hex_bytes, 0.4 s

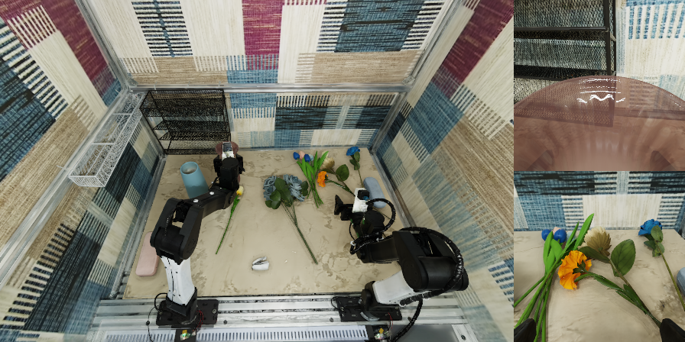R 360 765 462, -3 18 98, 100 3 2, 91. L -137 688 628, -18 19 96, 98 7 17, 68. Camera 870, -1 78 62, 100 2 0

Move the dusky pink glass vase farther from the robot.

800800800800800800000849C5CA1240E83C838B3F
